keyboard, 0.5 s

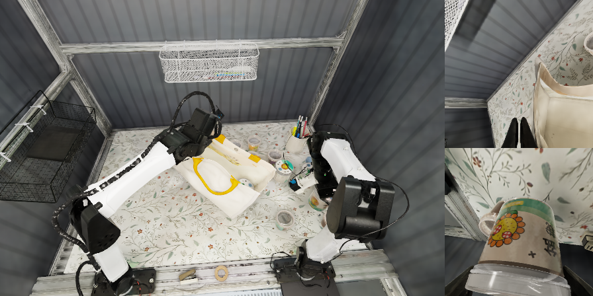R 373 679 355, 35 91 -24, 7 23 97, 83. L -103 519 520, -13 52 84, 65 68 -33, 6. Camera 825, -1 76 65, 100 1 0

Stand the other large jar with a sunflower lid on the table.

R> d1 f3 w3 k2 q2 l1 x6 L> x6
